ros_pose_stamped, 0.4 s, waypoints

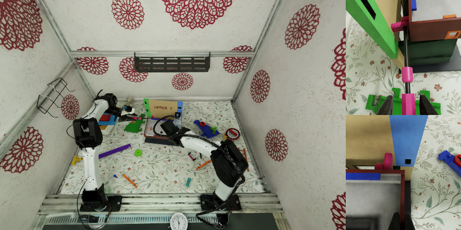R 375 -92 135, 74 -10 -67, -13 -99 0, 4. L 477 190 126, 5 -81 -58, -96 12 -25, 30. Camera -130 -64 879, 64 0 -77, -1 -100 0
right_pose: {position: {x: 0.3751, y: -0.0921, z: 0.1350}, orientation: {x: 0.911, y: -0.059, z: 0.408, w: 0.028}}
right_gripper: {position: 0.0039}
left_pose: {position: {x: 0.4772, y: 0.1904, z: 0.1260}, orientation: {x: 0.543, y: -0.703, z: 0.380, w: 0.258}}
left_gripper: {position: 0.0300}

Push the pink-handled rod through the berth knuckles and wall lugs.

right_pose: {position: {x: 0.3748, y: -0.0923, z: 0.1353}, orientation: {x: 0.910, y: -0.059, z: 0.408, w: 0.029}}
right_gripper: {position: 0.0000}
left_gripper: {position: 0.0000}
